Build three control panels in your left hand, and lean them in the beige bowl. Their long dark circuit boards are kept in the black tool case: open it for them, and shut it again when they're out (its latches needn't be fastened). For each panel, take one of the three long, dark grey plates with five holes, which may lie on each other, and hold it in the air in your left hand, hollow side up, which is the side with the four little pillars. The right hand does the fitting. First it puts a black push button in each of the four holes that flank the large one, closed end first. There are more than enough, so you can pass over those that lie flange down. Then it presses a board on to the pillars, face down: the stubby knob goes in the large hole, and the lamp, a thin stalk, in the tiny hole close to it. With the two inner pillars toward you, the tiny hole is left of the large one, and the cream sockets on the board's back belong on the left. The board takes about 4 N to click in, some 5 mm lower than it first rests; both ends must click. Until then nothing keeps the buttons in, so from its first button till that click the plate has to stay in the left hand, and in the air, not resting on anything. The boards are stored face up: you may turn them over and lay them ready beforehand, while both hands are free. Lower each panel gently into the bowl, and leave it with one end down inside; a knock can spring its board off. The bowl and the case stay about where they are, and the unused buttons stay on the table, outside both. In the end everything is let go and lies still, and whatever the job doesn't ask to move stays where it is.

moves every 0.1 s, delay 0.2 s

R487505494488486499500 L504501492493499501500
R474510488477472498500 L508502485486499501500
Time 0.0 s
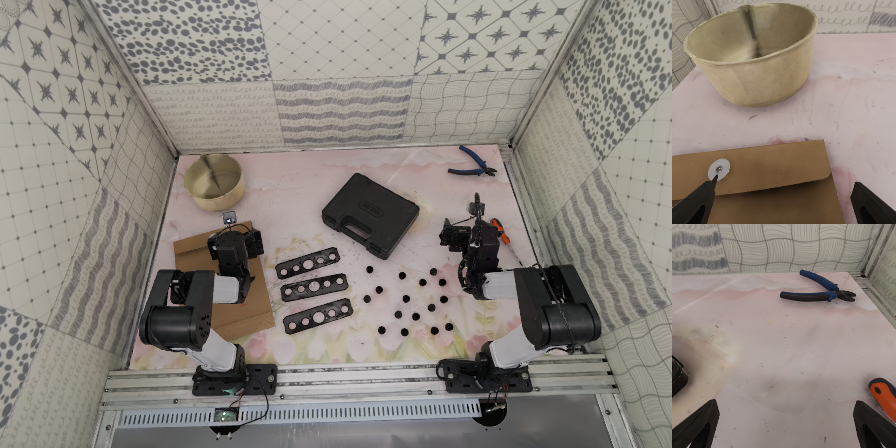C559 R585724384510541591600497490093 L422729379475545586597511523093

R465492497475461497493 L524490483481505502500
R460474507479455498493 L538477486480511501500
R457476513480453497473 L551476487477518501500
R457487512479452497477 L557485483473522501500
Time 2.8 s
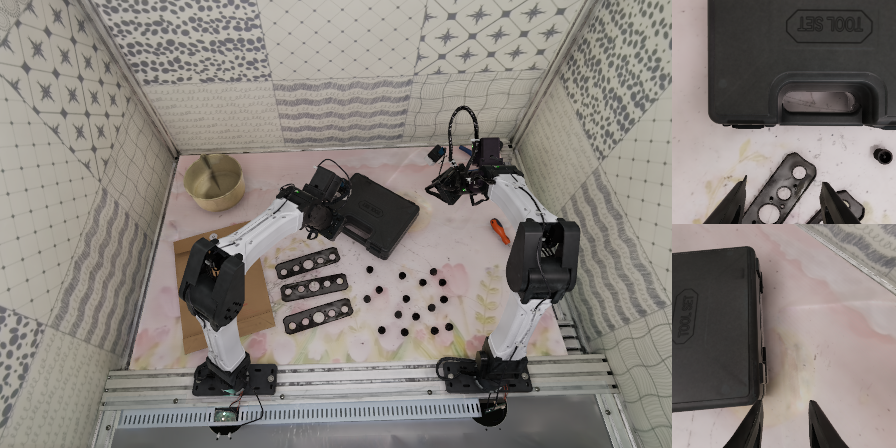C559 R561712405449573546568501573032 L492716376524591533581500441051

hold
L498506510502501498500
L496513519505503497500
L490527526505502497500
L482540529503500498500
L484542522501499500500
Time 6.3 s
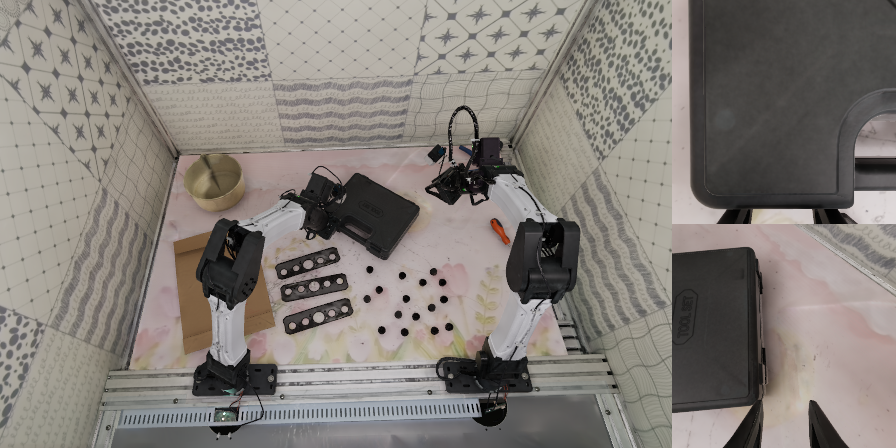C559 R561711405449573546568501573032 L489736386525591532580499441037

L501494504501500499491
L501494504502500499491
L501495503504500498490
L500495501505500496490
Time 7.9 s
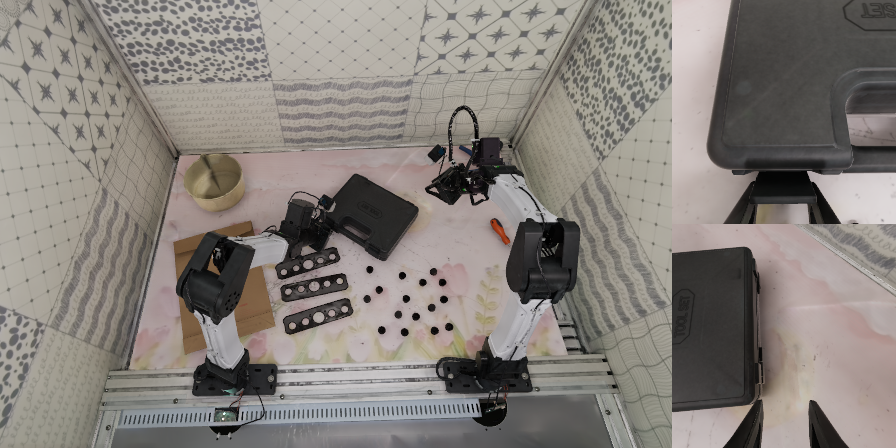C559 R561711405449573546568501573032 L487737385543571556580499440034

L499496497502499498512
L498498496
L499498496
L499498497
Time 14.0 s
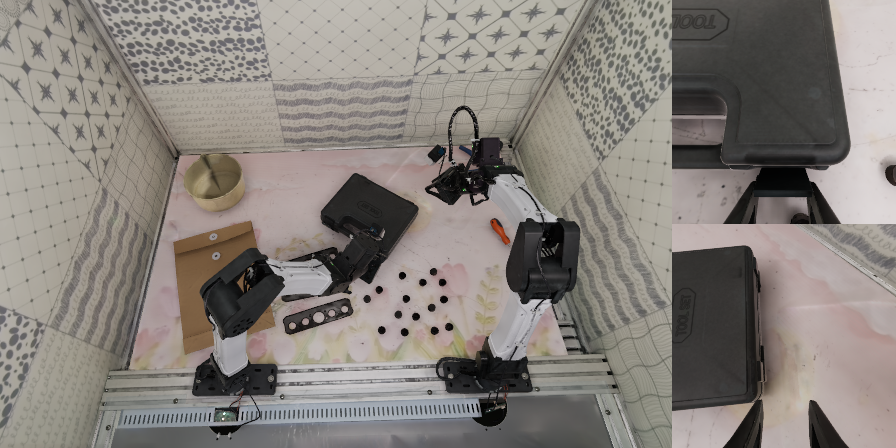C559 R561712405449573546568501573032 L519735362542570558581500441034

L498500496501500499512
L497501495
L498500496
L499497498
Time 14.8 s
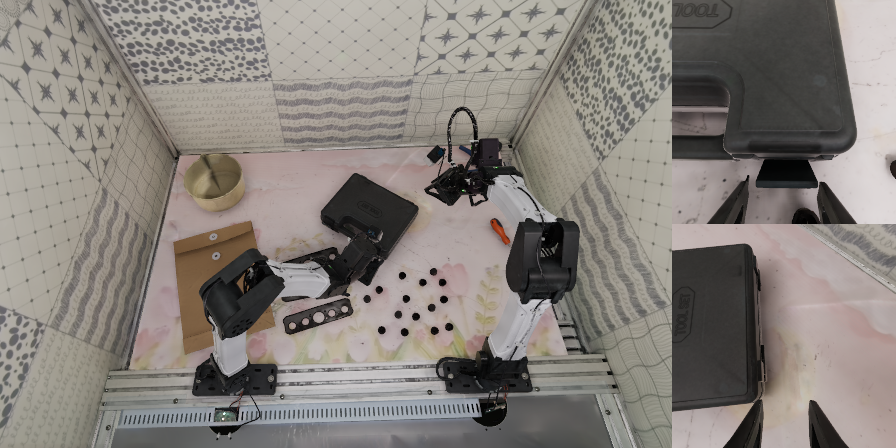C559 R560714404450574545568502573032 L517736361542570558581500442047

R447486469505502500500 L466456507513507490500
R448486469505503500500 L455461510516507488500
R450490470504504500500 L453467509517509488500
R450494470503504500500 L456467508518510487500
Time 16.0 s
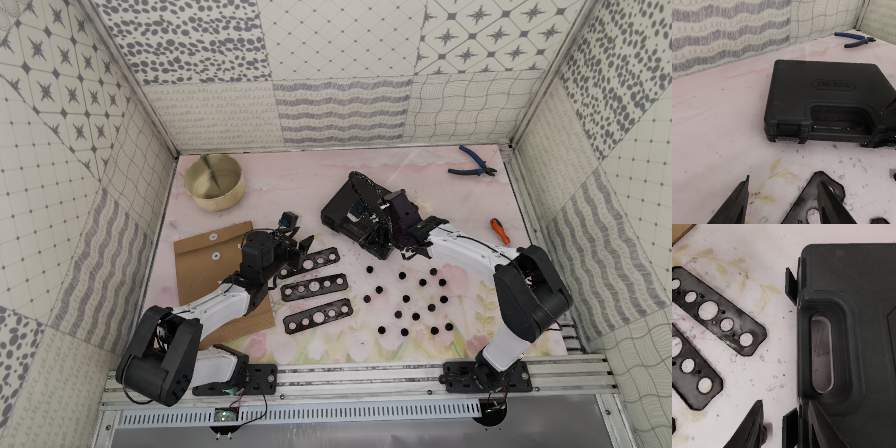C559 R513721368450579536559501581032 L474713369552538577583498445047

R501487506504503503500 L506496497502505500500
R500487506504503503500 L505497498502504500500
R500488505503502503500 L504497498502504500500
R500492504 L503498499
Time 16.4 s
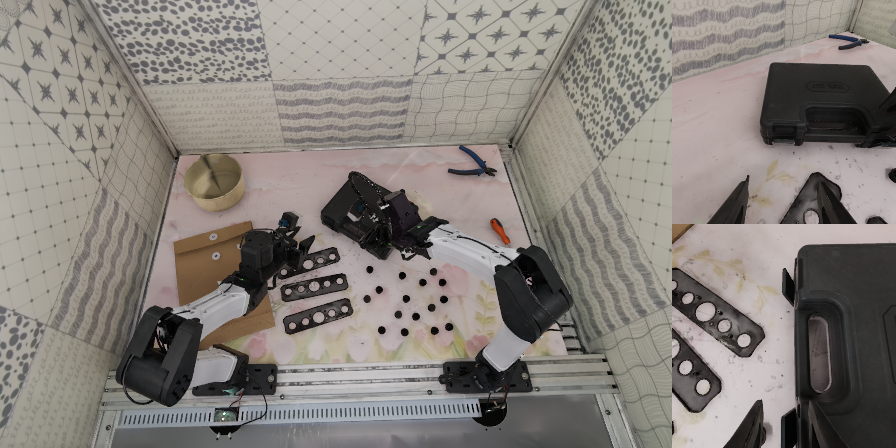C559 R513720369450578537560500580032 L475712368554537575582498442047

R500497502 L502499499
hold
hold
hold
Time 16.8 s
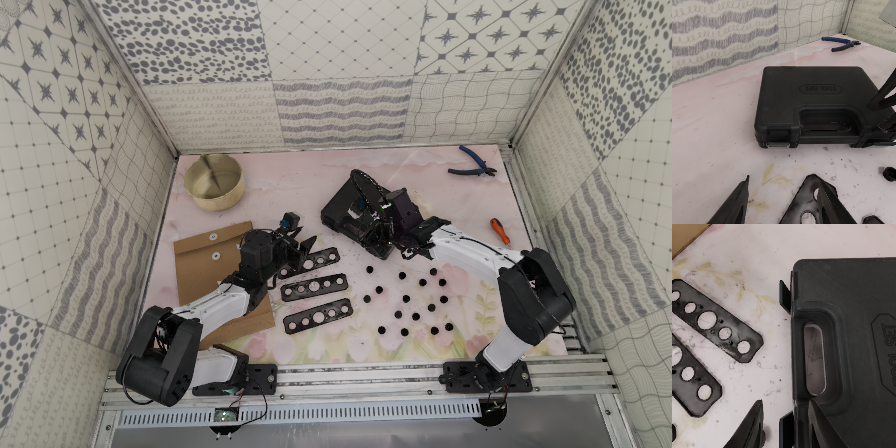C559 R513718370449576539561500579032 L476712368557536574580499440047

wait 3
R494504507500499498500
R488509514499499497500
R478516527498499496500
R473526534497499495500
R474531530497499495500
R478531523497498495500
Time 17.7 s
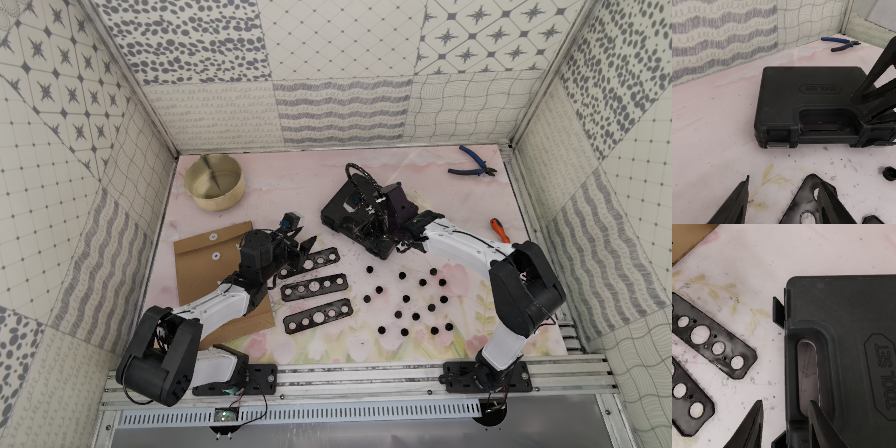C559 R508718376449576540562499579032 L476712368557536574580499440047

R485527512498498496500
R491525507
R496524500499499497500
R498523498499499497500
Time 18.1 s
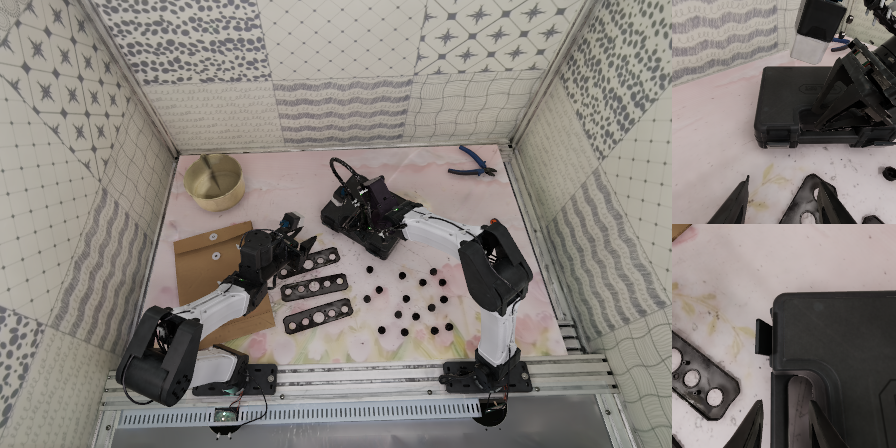C559 R502725383451578539561500579032 L476712368557536574580499440047

R499521497498498497500
R500521496497498497500
R500521496497498497500
R500520496497498497500
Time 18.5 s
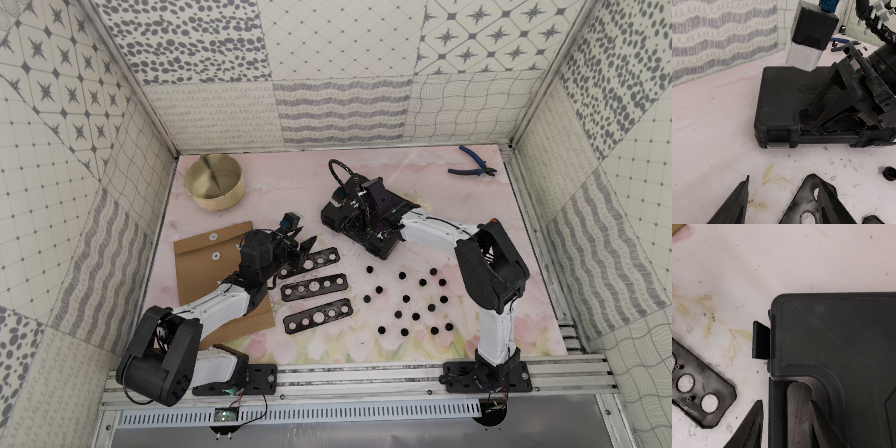C559 R502727384451578540562499579032 L476712368557536574580499440047

R500519496497498497500
R500519495497498497500
R500517495498499497500
R500510496
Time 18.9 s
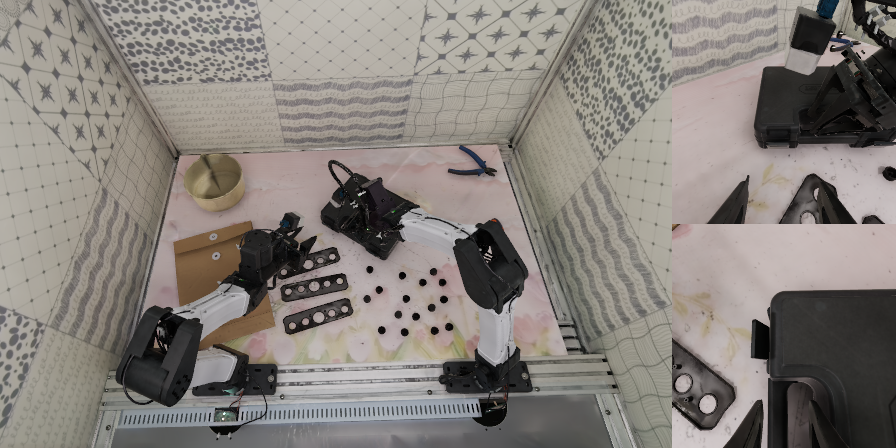C559 R502728384451578539561499579032 L476712368557536574580499440047

R501505498
hold
hold
hold
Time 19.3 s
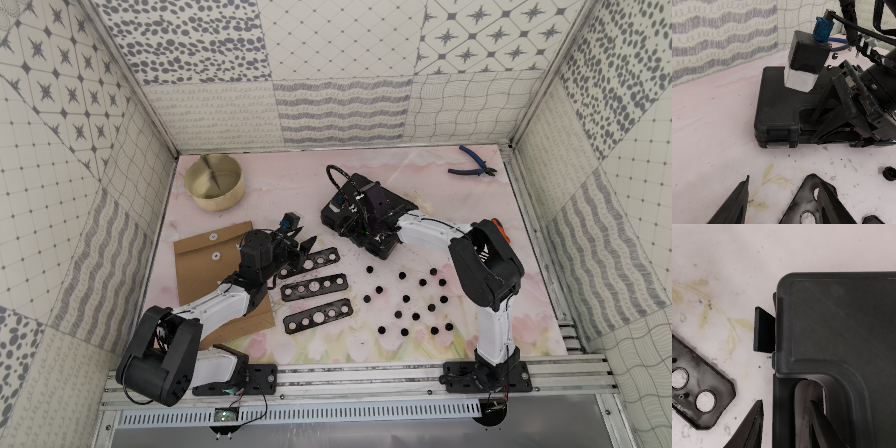C559 R502732383452580537560499580032 L476712368557536574580499440047

hold
R500501501
R501501501500500500468
R501501500500500500468
R501501501500500500484
R501501500500500500484
R501501500500500500484
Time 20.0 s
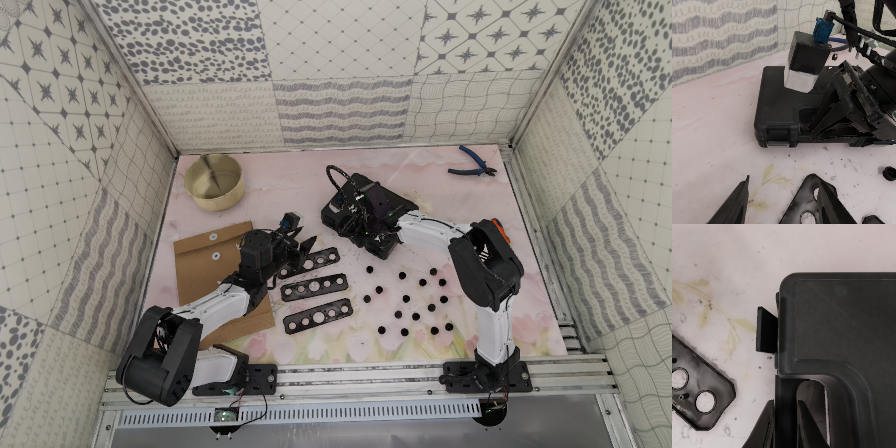C559 R502732383452580537560499580016 L476712368557536574580499440047

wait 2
R501498496495499502490
R501496491489498504490
R501488492486498506490
R501480492483498509490
R500478497485499509490
R500479501489501508490
R499485500492501506490
R498489499494501504490
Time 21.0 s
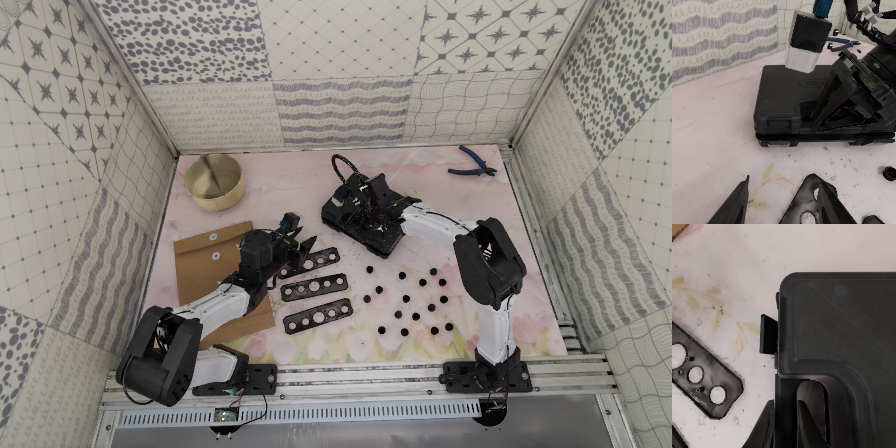C559 R502727383447580530559509580016 L476712368557536574580499440048

R498491499495501504490
R498491499495501504490
R498491499496501503490
R498491499496501503490
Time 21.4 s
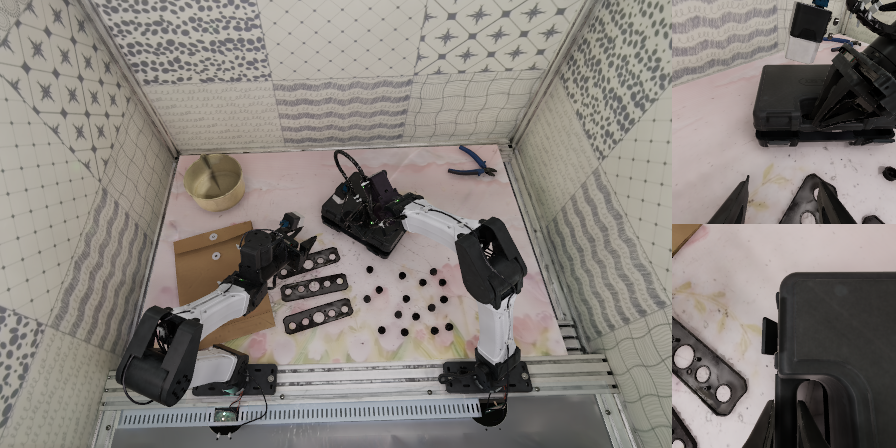C559 R502726383446580528559511580016 L476712368557536574580499440048

R498493499496501503490
R498495499497501502490
R499497498
R499498498
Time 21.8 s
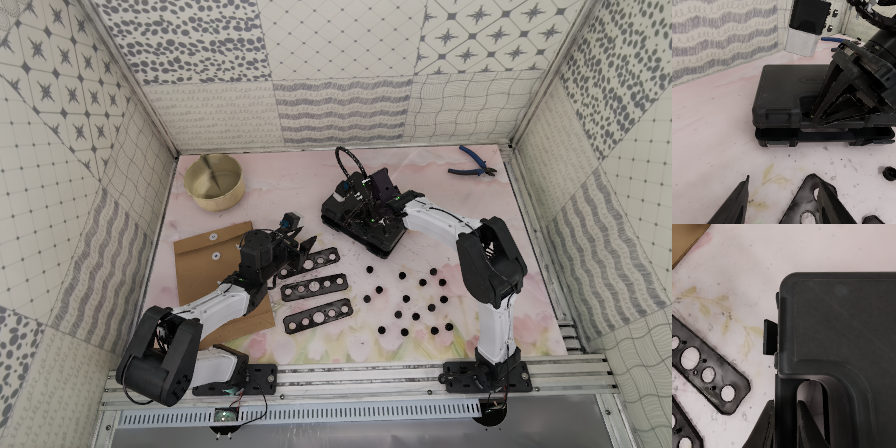C559 R502725384445579526559515579016 L476712368557536574580499440048

R499499498
R499499498
hold
R501493491490498504490
R503487485481497508490
R507475487473497513490
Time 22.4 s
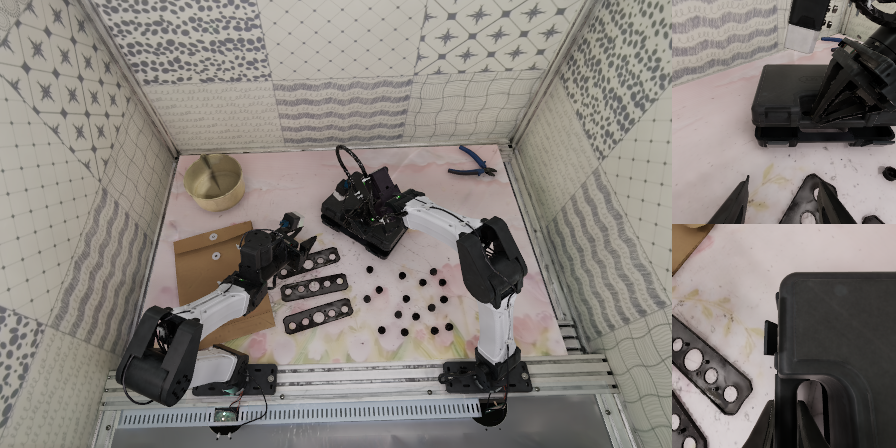C559 R502724384444579526559516579016 L476712368557536574580499440048

R510469489469497516490
R513467494468497517490 L506490512505499497500
R515466497468498517490 L512481523511498493500
R515469502471498516490 L522478535515498491488
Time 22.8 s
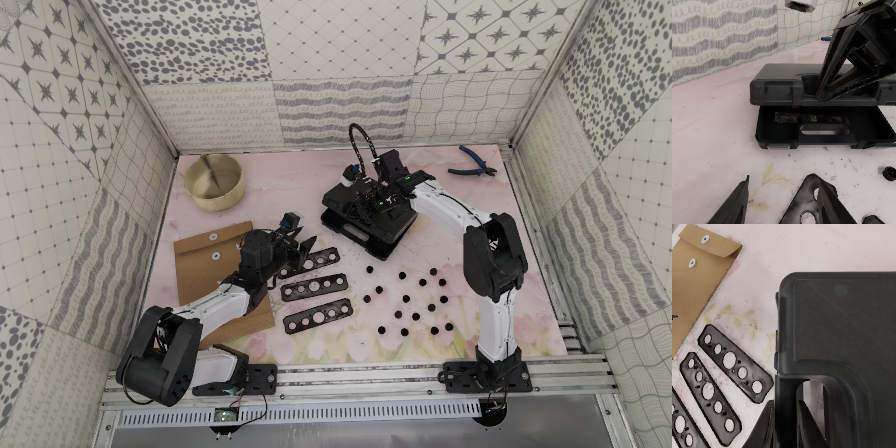C559 R504714386434574511556539573016 L476712368557536574580499440048

R516472506473499516490 L529471544518498488488
R514480508480499512490 L535468548519499487485
R511487510487499508490 L535469547518500487492
R507496506494499504490 L534474546516500489487
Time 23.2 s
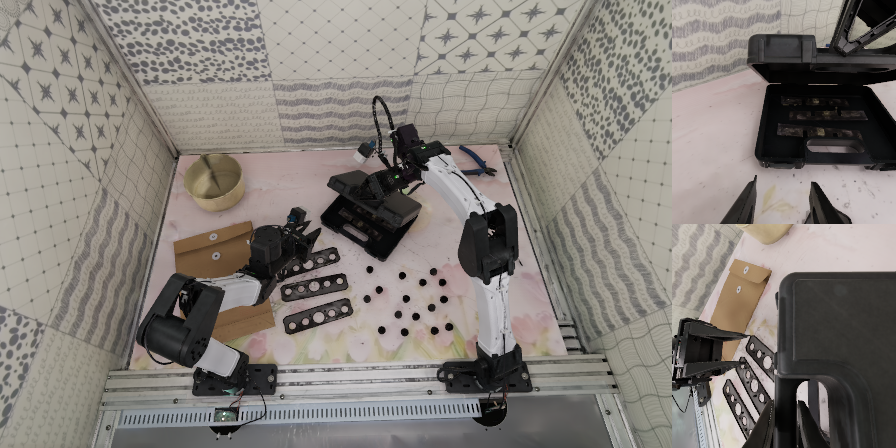C559 R509702393420560494546567558016 L483715378557528577581499441033

R504501504499499501490 L534480544513500490491
R503504501 L530484536509500493495
R502504501 L526488529505500495500
R502504502 L521486524504500497500
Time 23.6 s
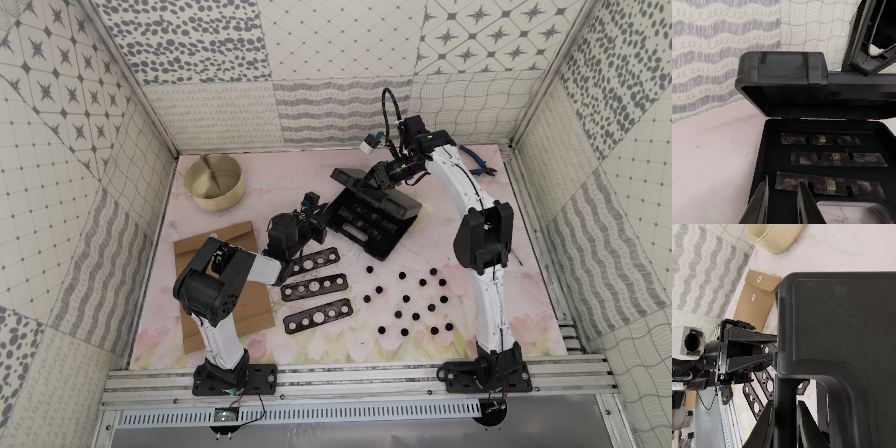C559 R510700395418557492544572554016 L491714391559518579580499440021

R502503502 L521486523503500498500
R503504502 L518488519502500498500
R503504501 L516490514
R502504501 L511495508
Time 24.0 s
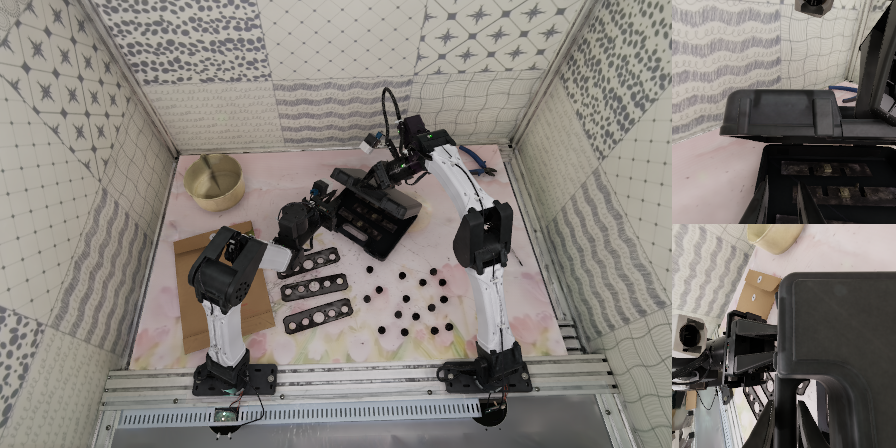C559 R510700395418557491544572554016 L498710400559511580580500441021

R503504501 L508498505
R502504501 L506501503
R502504501 L506501502
R501503501 L506500502
